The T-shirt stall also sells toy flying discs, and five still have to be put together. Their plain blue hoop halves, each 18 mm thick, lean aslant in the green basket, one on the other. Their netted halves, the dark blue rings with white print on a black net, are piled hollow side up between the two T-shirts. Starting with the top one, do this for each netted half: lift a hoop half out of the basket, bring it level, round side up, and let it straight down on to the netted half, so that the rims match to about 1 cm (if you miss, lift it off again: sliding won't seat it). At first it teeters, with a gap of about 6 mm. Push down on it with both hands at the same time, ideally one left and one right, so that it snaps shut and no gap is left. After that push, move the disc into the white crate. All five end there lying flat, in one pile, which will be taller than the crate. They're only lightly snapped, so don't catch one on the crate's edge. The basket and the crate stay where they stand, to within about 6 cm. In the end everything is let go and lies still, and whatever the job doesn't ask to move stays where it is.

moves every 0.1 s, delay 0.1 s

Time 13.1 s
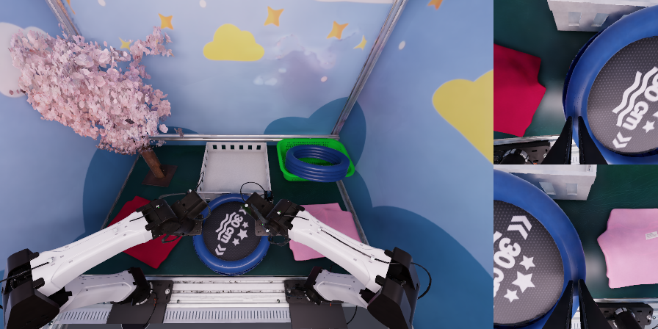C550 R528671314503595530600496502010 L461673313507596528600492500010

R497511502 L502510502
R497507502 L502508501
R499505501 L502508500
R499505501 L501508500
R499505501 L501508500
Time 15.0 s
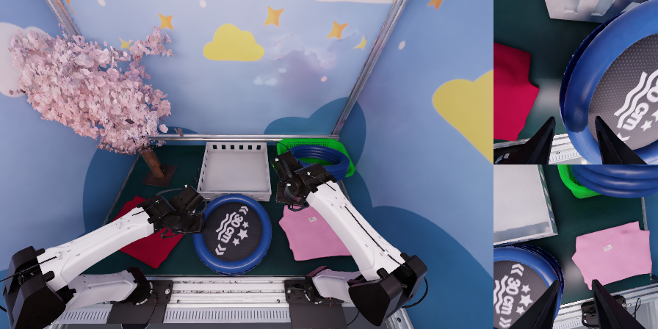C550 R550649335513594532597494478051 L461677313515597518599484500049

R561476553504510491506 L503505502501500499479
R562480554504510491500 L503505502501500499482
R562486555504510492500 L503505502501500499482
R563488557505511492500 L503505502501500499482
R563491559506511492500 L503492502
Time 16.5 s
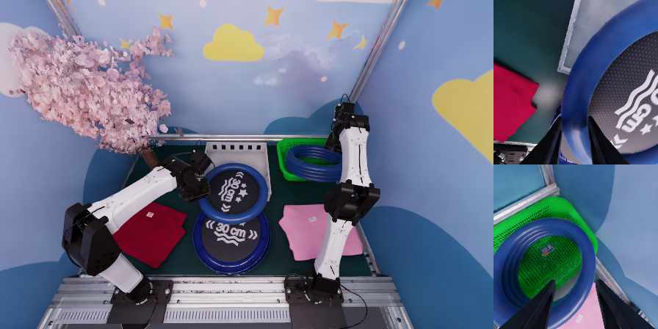C550 R610642387542585531578483440059 L463669345506598519593487535036

R502497501 L511493571504472499490
R501498501 L509494558502476499490
R501498501 L506495547501479500490
R501498502 L501494524501485501490
R501498502 L498494509501490501490
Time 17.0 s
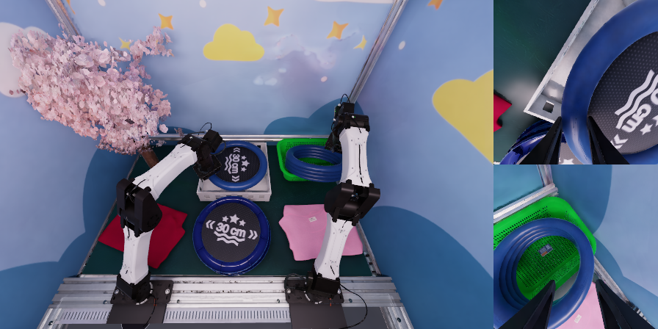C550 R610642387544585530577482439059 L469669372502597524579485559036

R500498502 L496494499500494501490
L498493500501496501490
L500492503503497500490
L501491505504498500490
L502492506504499499490
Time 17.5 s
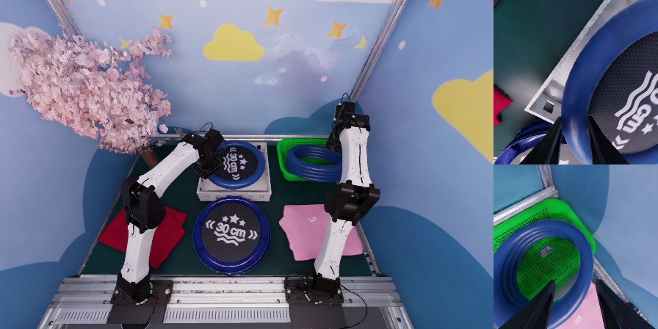C550 R610641387544584531577482439059 L467669372499598521576488563036

L502493505503499499490
L502495504
L501497502
hold
L500502499
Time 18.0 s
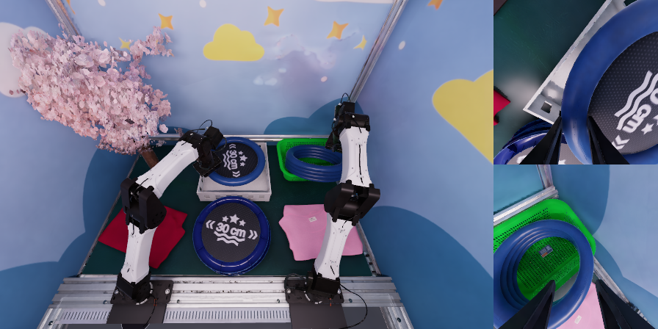C550 R610642387544584531577482439059 L468667373499597524575485564036

L500502499
L500502499
L501502499
L501502499
L500502499
L500502499
L500502499
L500502499
L500502499
L500502499
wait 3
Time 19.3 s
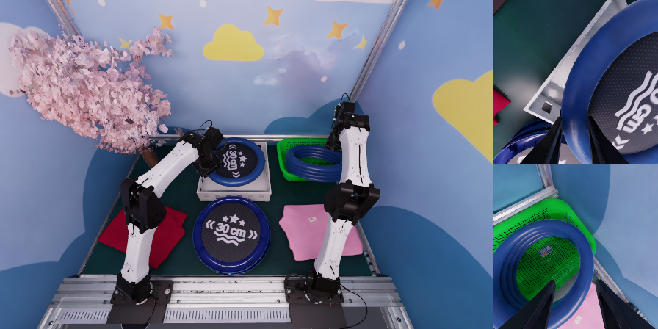C550 R610642387544584531577482439059 L467667373499597524575485564036

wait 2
R508508499496498500500 L503508504
R517517498493496500500 L504516507
R526528498489493501500 L504529506
R532537496486491501500 L503540505
R527537499489492501500 L502546503
R518533502492493501500 L503541506
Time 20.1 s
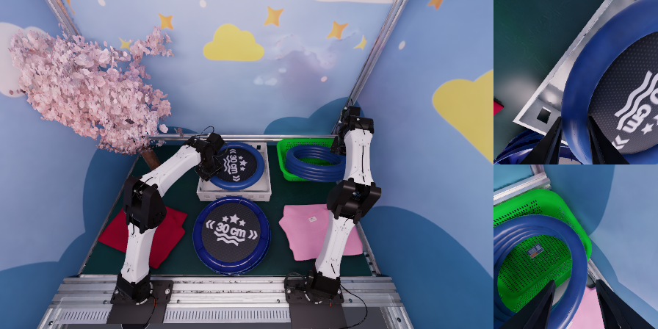C550 R619649387543587525579477444059 L467677373497598521575488565036

R510528505496494501500 L505535509504500497490
R508527507499496501500 L504534507503500498490
R507526506499497501500 L504524507503500498490
R506520506 L505516506
R507510505 L503512504
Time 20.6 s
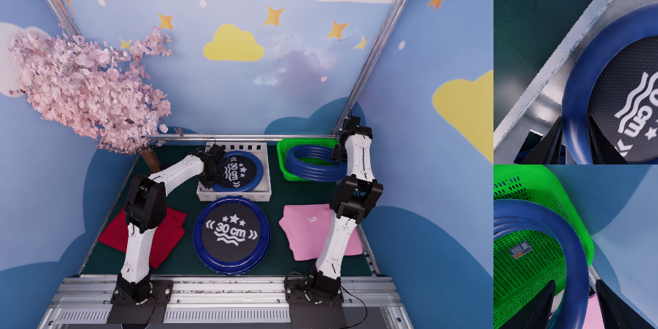C550 R623661388541589521582474449059 L468691373498597523575486565035

R506509503 L502511502
R503508500 L500509500
R501505499 L500508499
R500503498 L500508498
R500503498 L500508498
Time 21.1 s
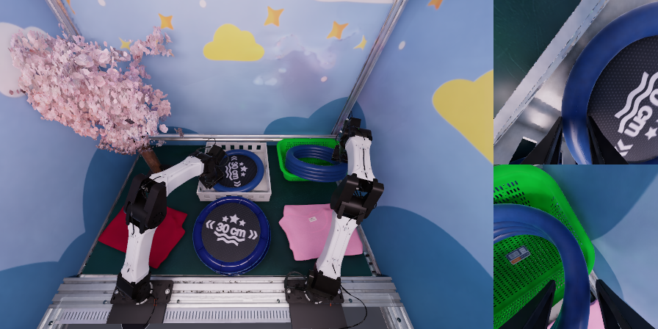C550 R625663389542588523582474449059 L468692375500597525575483565035

R500503497 L500508498
R499503497 L500507497
R500503497 L500506497
R499502497 L499505496
L499504496
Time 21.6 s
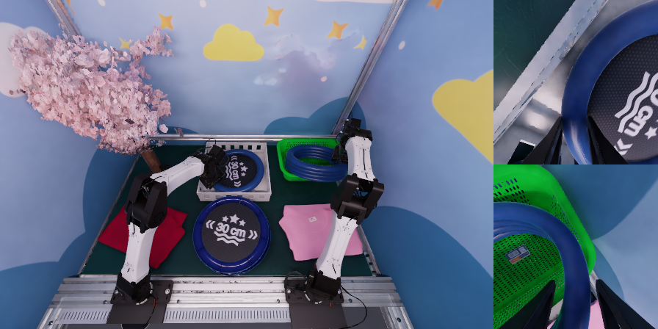C550 R625664389541588523582474450059 L469693375500597526575483565035

R499498499 L499503496
R500496500 L499503496
R500495500 L499503496
R500495500 L499503496
R500495500 L499503496
R500495500 L499503497
R500495500 L499503497
R500496500 L499502498
R500496500 L499502498
R500496500
R500496500
R500496500
R500497500
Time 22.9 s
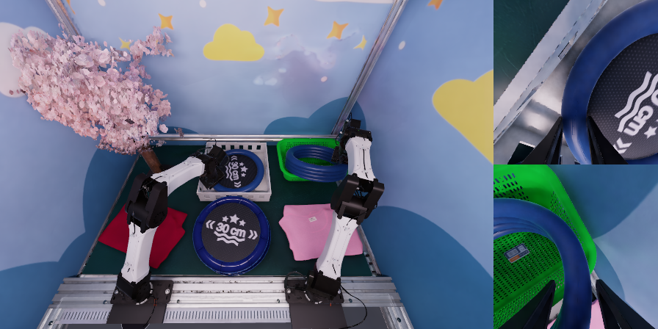C550 R625665389541589522583475450059 L469693375499597525575484564035

hold
hold
hold
hold
R500500500500500500460 L500501500
R500500500500500500460 L500503500
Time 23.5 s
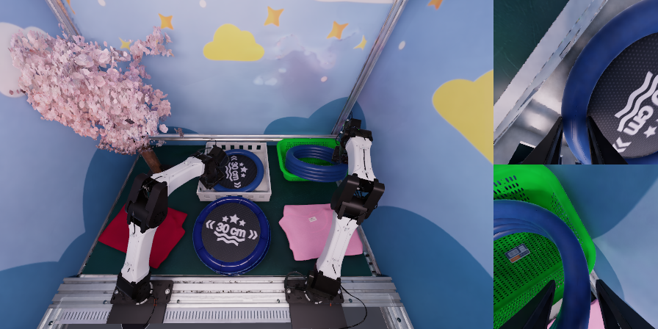C550 R625664389541588523583475450051 L468693375499597525575484564034

R500500500500500500476 L501503500499500500524
R501501500500500500480 L501503501499500500524
R501501500500500500480 L501499501500500500518
R501501500500500500480 L502491503
R500487499503500500490 L502474500
